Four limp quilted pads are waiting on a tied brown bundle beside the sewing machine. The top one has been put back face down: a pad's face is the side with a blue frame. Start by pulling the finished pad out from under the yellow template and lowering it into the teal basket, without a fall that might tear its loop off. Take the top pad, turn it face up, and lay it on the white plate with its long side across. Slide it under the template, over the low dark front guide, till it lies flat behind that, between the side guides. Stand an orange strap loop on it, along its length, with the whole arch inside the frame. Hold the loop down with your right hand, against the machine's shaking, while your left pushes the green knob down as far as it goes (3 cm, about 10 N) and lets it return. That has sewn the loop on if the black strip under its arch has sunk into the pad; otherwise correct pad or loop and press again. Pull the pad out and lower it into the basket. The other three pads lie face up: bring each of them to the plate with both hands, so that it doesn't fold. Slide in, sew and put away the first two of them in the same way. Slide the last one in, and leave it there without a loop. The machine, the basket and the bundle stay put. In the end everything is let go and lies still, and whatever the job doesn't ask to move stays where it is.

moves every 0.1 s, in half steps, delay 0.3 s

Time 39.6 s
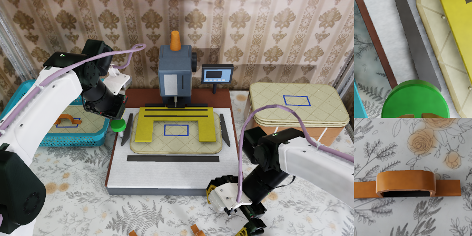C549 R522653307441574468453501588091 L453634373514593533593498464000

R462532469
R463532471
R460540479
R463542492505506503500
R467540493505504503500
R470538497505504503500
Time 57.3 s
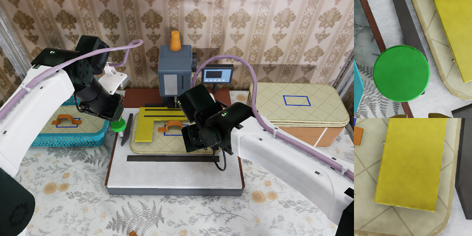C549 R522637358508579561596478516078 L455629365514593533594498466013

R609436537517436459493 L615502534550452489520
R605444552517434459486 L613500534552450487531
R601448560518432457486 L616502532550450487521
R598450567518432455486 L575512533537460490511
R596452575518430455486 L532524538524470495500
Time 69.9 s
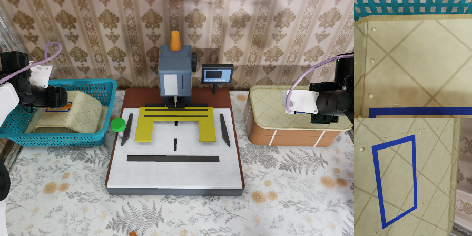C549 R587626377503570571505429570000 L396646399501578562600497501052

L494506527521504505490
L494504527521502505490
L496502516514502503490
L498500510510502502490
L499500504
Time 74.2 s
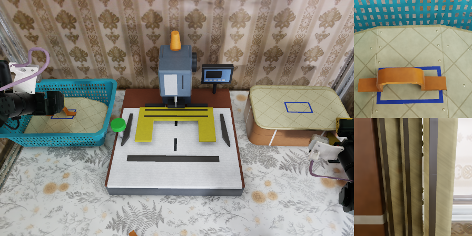C549 R611645373501504600502400504056 L400629383502565576600498499078

R498496500502500500486
R498494500502500498486
R498492500502500498486
R498490500505498497486
R498494500502498498486
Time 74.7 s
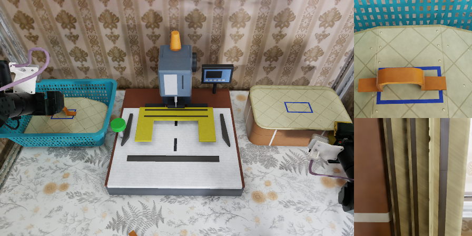C549 R612646373502505600503400505030 L400629383502565576600498499078

R496500499500498500489
R497502497498498500491
R497504497498498500491
R497502497498498500495
R497502497498498500495
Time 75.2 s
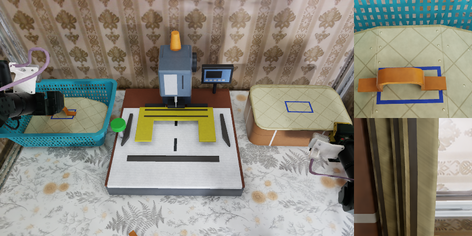C549 R612645373502503600502400503014 L400629383502565576600498499078

R498504498498498500494
hold
R498504498
hold
L500504498
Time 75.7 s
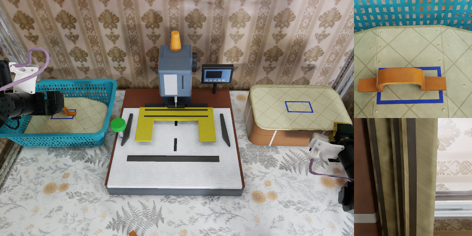C549 R612645373502503600502400503014 L400629383502565576600499499078

L500506498
L500504500
L500504500
hold
hold
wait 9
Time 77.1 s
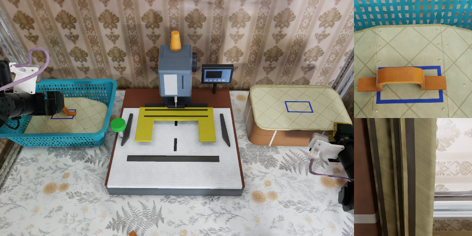C549 R612645373502503600502400503014 L400630383502565576600498499078

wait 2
R500502500500502502514
hold
R502500500500502500496
R503492503504502499488
R503494503502502500494
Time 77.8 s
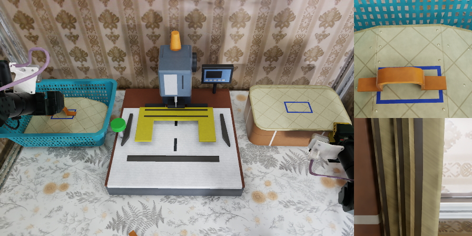C549 R611646373502504600502400504022 L400630383502565576600498499078

R503500503
R503500503
R503500503
R503500503500502500516
R503500503500502500516
R503498503502502500509
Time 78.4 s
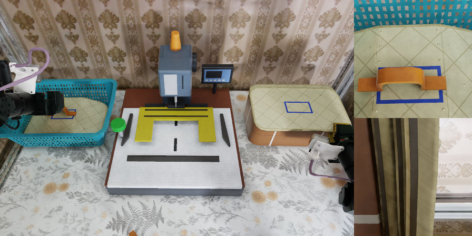C549 R611645373501504600502400504015 L400630383502565576600498499078

R503492503
R501490504
R501490504
R502490498
R502490492
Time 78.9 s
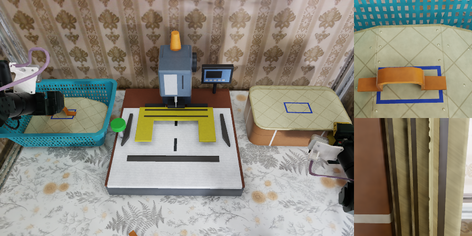C549 R611646373501506600503400506031 L400630383502565576600498499078

R501490488
R501492488
R501492488
R502490490504500499493
R502490490504500499493
R502492490504500499486
R498496491502500500486
R499498494500500500488
R499504496498500502491
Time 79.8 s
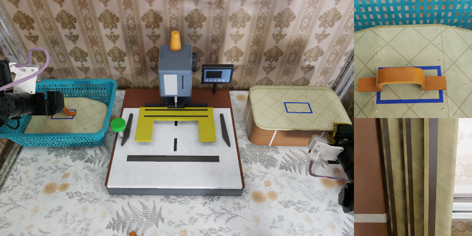C549 R611646372501504600502400504022 L400630383502565576600498499078

R501506496496500501493
R501514496493500505494
R500514498493500505495
R502514498493500503495
R502514498493500503493
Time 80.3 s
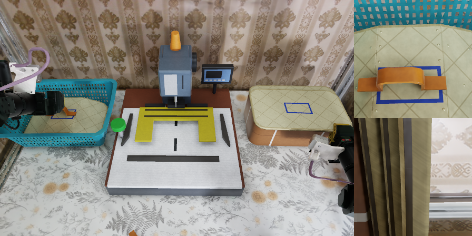C549 R611643372501500600501400500007 L400630383502565576600498499078

R502514498493500503493
R502514498493500503493
R502512498
R500512500
R500512500
R500512500
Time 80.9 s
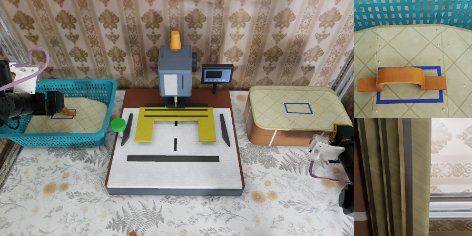C549 R611643372501501600501400501007 L400630383502565576600498499078

R500512500
R500512500
R500512500
R500512500
R500512500
R500512500
R500510500
R500510500
R500498502487500501493 L545492473503496488500
R499484504477500501493 L592484447506492475500
R501472506469500501493 L629478420508486465500
R500468508465500500493 L648452414515484460500
R500466510466500498493 L640434423524480458500
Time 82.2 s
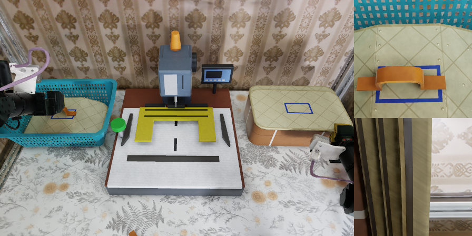C549 R611642371501503600502400503007 L402631382503566575600496500078

R499466512464500496493 L627438426524476456500
R500478508474500496493 L621452425521472453500
R501490504485502495493 L623460427517472453500
R500500502493502494493 L625466436514472448500
R500502502497502495493 L625468446515470444500
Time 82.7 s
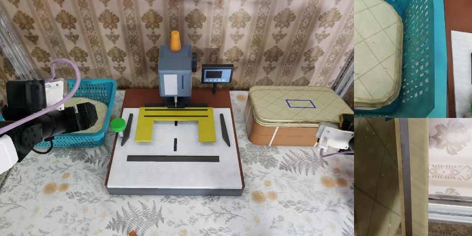C549 R611635373500524597504403524007 L433626365515561577596473503078

R501502504497502495493 L626478461512470439500
R501502504 L628484469509470434500
R501502504 L631488482506470430494
R502504502 L635496493504470427494
R502504502 L640510499500472426494
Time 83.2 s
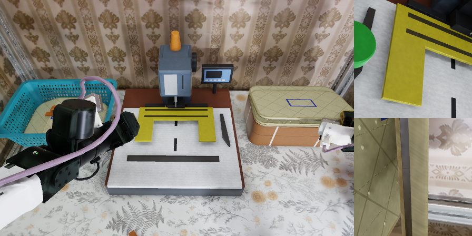C549 R612634373500527596503404527007 L464623352526553580584446508078

R502504502 L641504501501474424500
R502504502 L640486505503474423495
R502504500 L641468513507476422500
R502504500 L637458521508480426500
R502504500 L632462524507484432500
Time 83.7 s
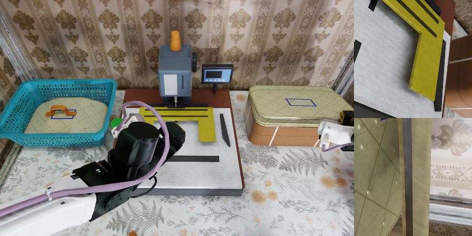C549 R611634373501528596502404528007 L495629347537546580558421519069

R502504500 L621468529505490442500
R502504500 L614476530503494451500
R502504500 L608482532501500459500
R502504500 L608488532500504465500
R502504500 L608494528499506467500
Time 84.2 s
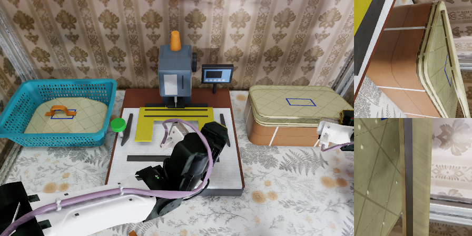C549 R611634373501528596502404528007 L524630350547533582526406523067

R502504500 L613500525496510470500
R502504500 L610502521496512472500
R502504500 L604506519497514477500
R502504500 L585512521496512483500
L573520523494510488500
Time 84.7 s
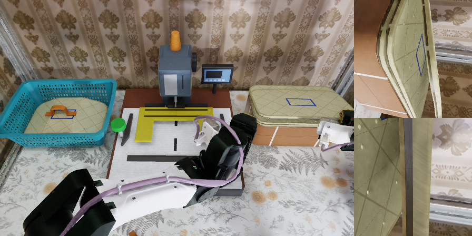C549 R611634373501528596502404528007 L545631358554525581509403524067

L556526525493508494500
L545528529495506497500
L536530533494504501500
L531532536495502503500
L529536535495502505500
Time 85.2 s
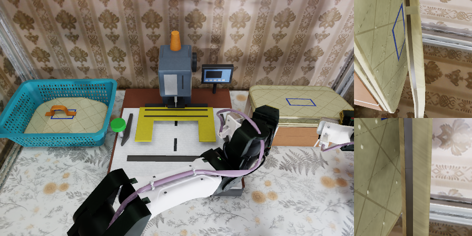C549 R611634373501528596502404528007 L561631364561519577499403524067

L522538540495502505500
L509538531493500505500
L498536520492500506500
L494534509492500506500
L497522503495500505500
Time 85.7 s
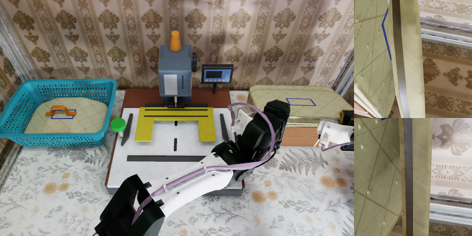C549 R611634373501528596502404528007 L569632370563517576497403523067

L499516504498500502493
L499516504498500502493
L497518503498500502486
L497514503498500502486
L497506503500500500486
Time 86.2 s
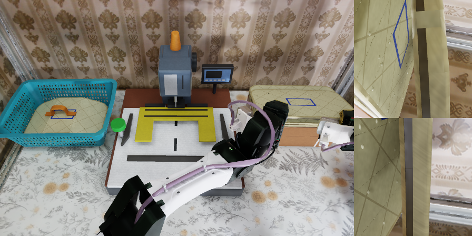C549 R611634373501528596502404528007 L568634371562520576500403525062

L497502503500500500486
L498504502500500500486
L500502500500500500486
L500502498500500500486
L500506498500500502486
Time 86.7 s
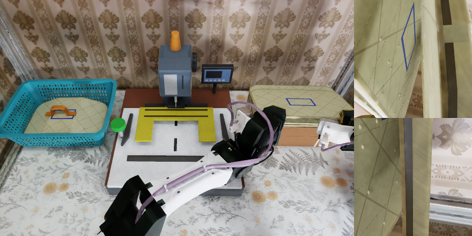C549 R611634373501528596502404528007 L568636372562521576500404526036

L501510496497500503487
L501516496497500505489
L499520494496500507492
L499522494496500507494
L499522496496500507495
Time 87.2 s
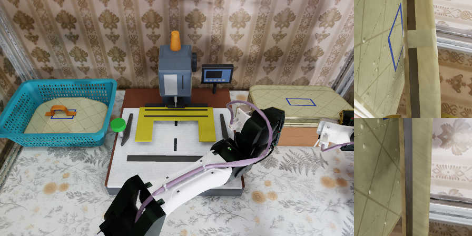C549 R611634373501528596502404528007 L568633373562517576497403524010

L497522497496500507495
L496522499496500507493
L497522497496500507493
L498520498496502507493
L498518498497502505493
L498516500497500505493
L498516498497500505493
L498514498497500505493
L498514500497500505493
L498514500
L498514500
L498514498
L498514498
L498514500
L498512500
L498512500
L498512498
R502484498510500500493 L496498499507500504493
R506470499518500500493 L492484498516500504493
R504454501527500500493 L494470501524500503493
R503438505533500499492 L495452503529500498493
R506422508539500499492 L499434506536500496493
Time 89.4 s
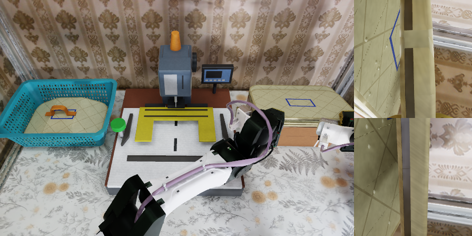C549 R611635373501528596502404528008 L568634372563518576499403524008

R506406510546498498492 L499420506540498495493
R508408510542498497492 L501418506537498492493
R508414510538498496492 L500414508534496487493
R506414510534498495492 L498412510530496484493
R508414510534498493492 L498410510529496482493
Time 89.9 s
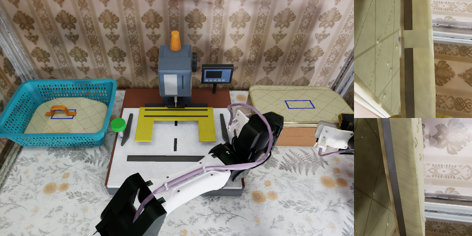C549 R611635372502522597504403522008 L567636371563517576506402517008

R508414510532498493492 L498410510527496481493
R508416510532498493492 L500408510527496479493
R508418510530498492492 L500408508525496479493
R508420510531498491492 L500408508524496477493
R508424508529498490492 L500410508522496474493
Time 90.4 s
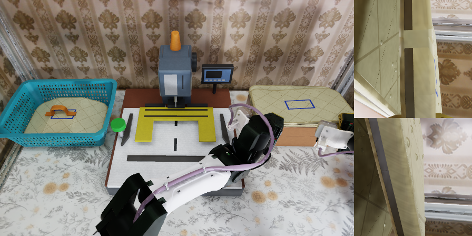C549 R610635372501520598506402520008 L567637371563518576510402515008

R508428508527498490492 L502410509520498474493
R508434508523500489492 L500414508518498473493
R506442508521500490492 L500422508516500475493
R507448506518500492492 L501428506513500478493
R505458505514502493492 L501440504510500482493
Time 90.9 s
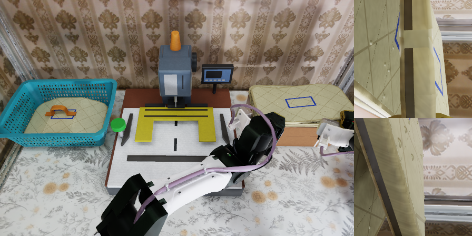C549 R610632372500516599506401516008 L568635371562515577510401511008

R505468503510502494492 L500452502507502485493
R504480501507502495492 L500468500505502489493
R504488499 L500480500501502494493
R502494498 L500486498
L500490500
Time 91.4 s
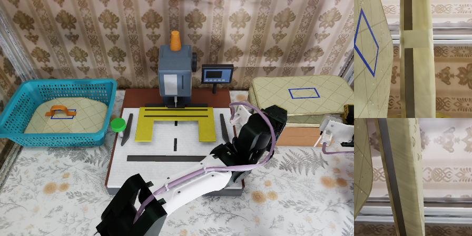C549 R611626373499508600503400508008 L568628372562505578503400505008

L500492500
L500492500
L500492500
L500492500
R504504499 L500494500
R502506498 L500496500
R502506498
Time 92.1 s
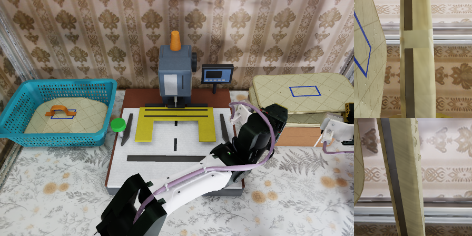C549 R611624373500506600502400506008 L568627372562504578501400504008

R502506498
R502506498
R502506498
R502506498
R502506498
R502506500
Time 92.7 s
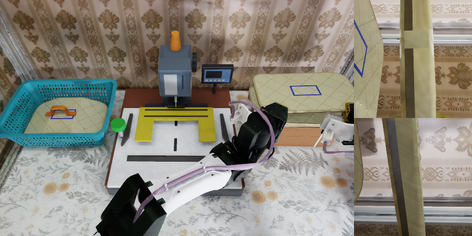C549 R611624373500506600502400506008 L568626372562503578500400504008

R502504498
R494496488 L492490488
R486488478 L484482478
R468488460496502501493 L466484460
R455494447493502503493 L453490446
R439504433491502502493 L437506433498500498493
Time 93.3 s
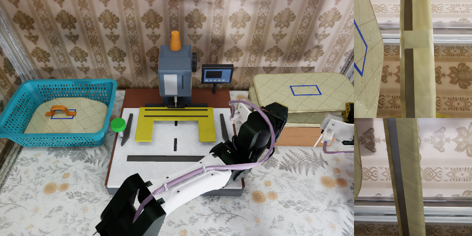C549 R610623373500506600502400506007 L567626371562504578501400505008

R431514425491502502493 L429514425
R425520422489502502493 L422518419497498497493
R423520421489502502493 L419516420497498495493
R421520421489502502493 L418514420495496493493
R421522421489502504493 L416518420495496495493
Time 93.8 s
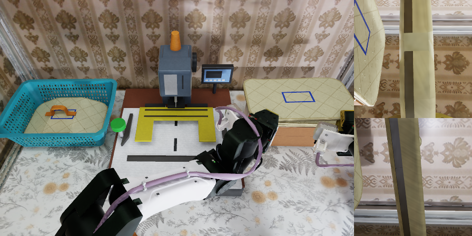C549 R599619360500506600501400506007 L556621359564507577503400506008

R419528422487502503493 L413524421493496494493
R419532424485502503493 L413530423493494496493
R415538432483502504493 L409536432490494498493
R411542439480502506493 L403540439488494497493
R406550452478502505493 L396546452486494499493
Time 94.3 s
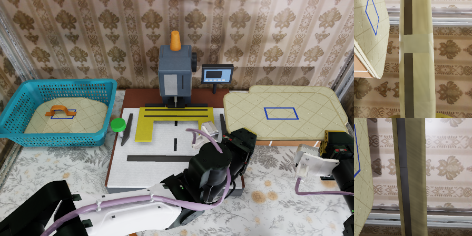C549 R583618344500507600500400507007 L540619343565507576502400507008

R402556460476504505493 L392552459486494499493
R401560465476506505493 L390556469484496498493
R402560470477506503493 L389558475484496500493
R399556473477506503493 L388554479484496500493
R394550478477506503493 L385554482485496501493
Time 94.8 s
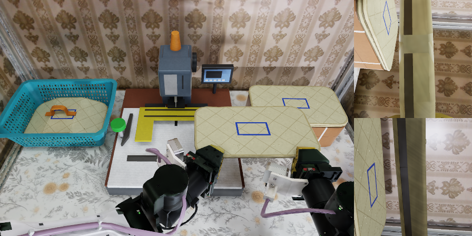C549 R563619333499511599500401511007 L520620332564509576501401512008

R392544478479504503493 L383556482485496503493
R395548476477504501493 L384558480485498505493
R399556473478504499493 L390562479484498507493
R404560472478504497493 L394568478484498509493
R418572471479502495493 L408576479486498509493
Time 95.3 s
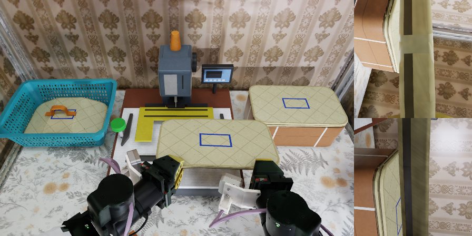C549 R540623329499519598502402519008 L497623327564513575497402519008

R430580472481502494493 L420584480486498509493
R448588474483502492493 L440592483490498508493
R461592475485502493493 L451598483492498508493
R472588477489502493493 L464594486496498507493
R479582483493502494493 L471586491499498506493
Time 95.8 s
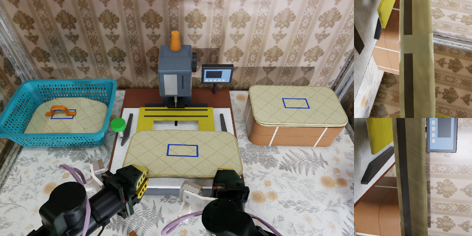C549 R521629326499525597504403525007 L478629324564518575497403526008

R489572487 L478572497
R495570487 L484564496503496503493
R499554485 L489546495503494503493
R499544485 L489532495503494503493
R499532485 L487520495502494502493
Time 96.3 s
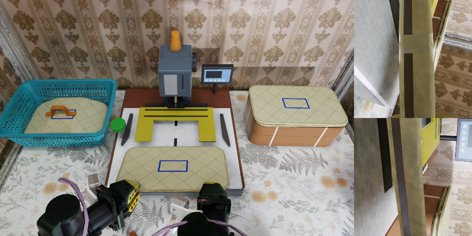C549 R516641324501529596502404529008 L473642322565522573500404530008

R499534485495498497493 L487522495502494502493
R498538483493496494493 L487528493499494504493
R498540483491496494493 L487530493497494503493
R500540484492496492493 L489524495497494503493
R503528488493496494493 L490514498499494504493
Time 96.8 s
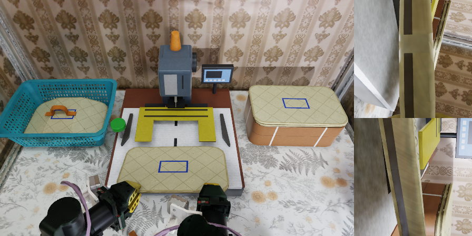C549 R516643324502527596505404527007 L473644323565520573499404527008

R502522492493496494493 L492514500499494504493
R501518494493496494493 L491514502497494503493
R501516496493496494493 L491512502497494503493
R501514496495496495493 L491512502497494503493
R501514496495496495493 L491512502497494503493
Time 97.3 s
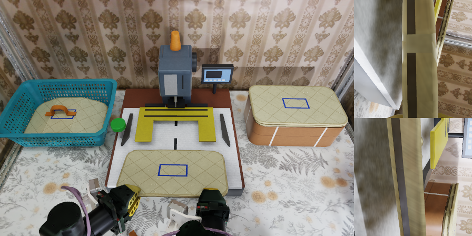C549 R516645323502528596504404528007 L473645321565520573499404527008

R500512498495496495493 L491512504497494503493
R500510498495498495493 L491512504497496503493
R500508498497498497493 L491510504497496503493
R500508498497498497493 L491510504497496503493
R500508498497498497493 L491510504497496503493
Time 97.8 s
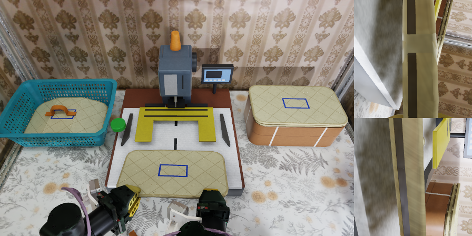C549 R516646323502528596504404528007 L473646321565519573499404527008

R500508498 L491510504497496503493
R500508498 L491510504497496503493
R500506500 L491510504497496503493
R500506500 L491510504497496503493
R500504500 L491510502497496503493
L491512502495496503493
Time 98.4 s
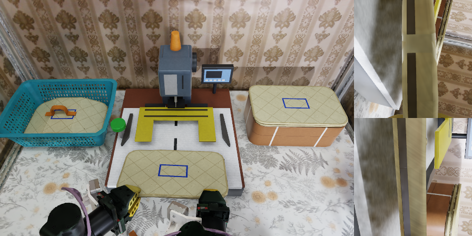C549 R516646322501529596503404529008 L473646321565519573498404527008

L491512504495496503493
L491512502495496503493
R503500515498498500493 L495508513495494505493
R506498530500494500493 L496506526495492505493
R507496543500492502493 L498504536495490505493
R509494549500492500493 L502502544495490505493
R511494550 L504500546495490505493
R509494549502496498492 L502500548495490505493
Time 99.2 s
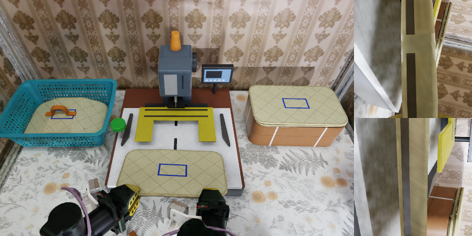C549 R516647324499530595503405530008 L473645322564519574499404526008

R509494551 L501502549497492503493
R507496551503498497492 L499502551497492503493
R505496552 L498500553496492501493
R503494552503498497492 L496500552496492501493
R501492539503498497514 L495498542496494501514
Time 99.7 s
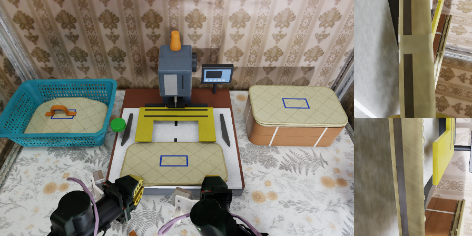C549 R517647332495531595504405531008 L475645329561521576500404527008

R503490525503500497506 L495494530496496501507
R501486523497504497508 L495494530489490512509
R480458526498502508500 L521486525484496517500
R472444535493504511506 L532470532481496522506
R473446537489504514505 L535468528478496524504
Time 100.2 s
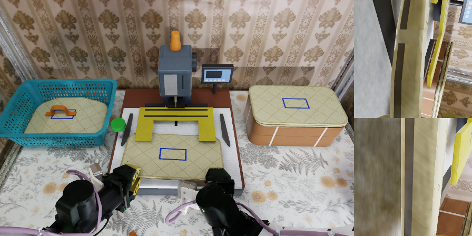C549 R522652338498537593497407537016 L470648336552525582502404529017

R475448537484504515508 L534480520470498524508
R474452533480502516506 L533482518466498523506
R472454533476502517510 L533480516461498518510
R470456534471502518507 L534482512458498515507
R467460536467500517511 L535492508452498512510
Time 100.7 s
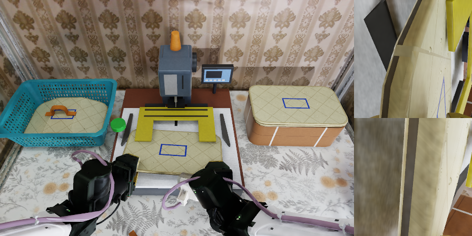C549 R522652341503551586495414551025 L469648344534545583515411542026

R466470533464498516508 L534504502445496508507
R465478529462498516513 L535510498441496505512
R463478529462498516509 L536510494440496503509
R460482530462496516513 L537508492440498501513
R460484530461496518508 L535510489439496499509
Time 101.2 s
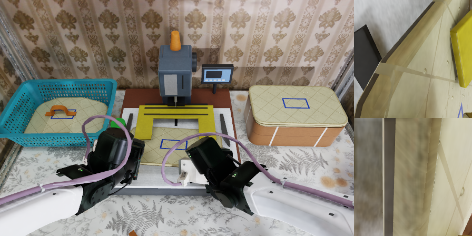C549 R523651346506572569499431573042 L470647350517567572524426563043

R461486528461496518513 L536510488439496497513
R461488528459496517509 L536510486438496494509
R460482524476494515505 L532502476451498489500
R462480516491494514500 L529496470464498486500
R462492498497492514500 L528490465477500483500
